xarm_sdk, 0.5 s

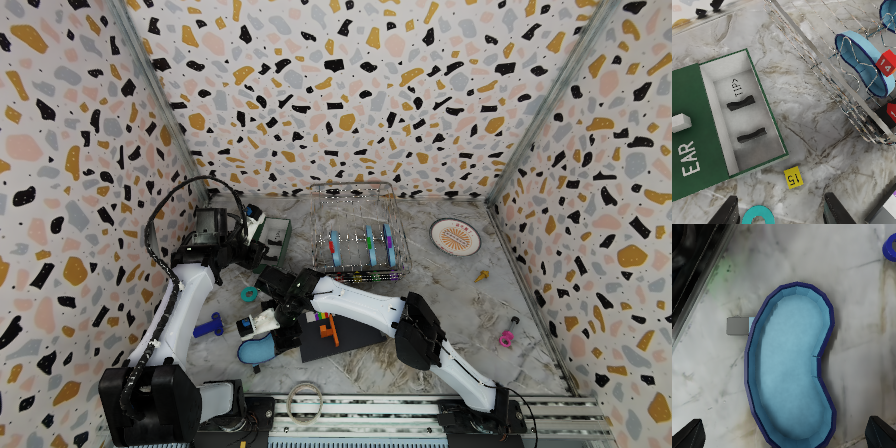R 165 224 81, -22 44 -87, 90 44 -1, 90. L 351 270 222, 63 -31 -71, -44 -90 0, 46. Camera -110 67 870, 64 -1 -77, 1 -100 2
right.set_servo_cartesian([164.9, 223.7, 81.3, -179.4, -29.2, 115.6])
right.set_gripper_position(821)
left.set_servo_cartesian([351.3, 269.9, 221.6, 179.9, -44.9, -25.9])
left.set_gripper_position(421)

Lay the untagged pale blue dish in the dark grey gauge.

right.set_servo_cartesian([147.3, 255.8, 19.5, -179.8, -29.5, 115.4])
right.set_gripper_position(820)
left.set_gripper_position(430)
